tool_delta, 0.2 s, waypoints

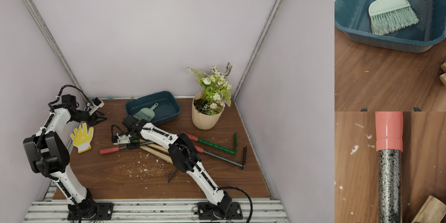R -233 831 450, -45 89 6, -16 -15 98, 40. L -378 711 567, 62 65 44, 58 -1 -81, 35. Camera 883, -1 76 65, 100 1 0

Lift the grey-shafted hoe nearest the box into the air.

R499502516498500500501 L500500500500500500501
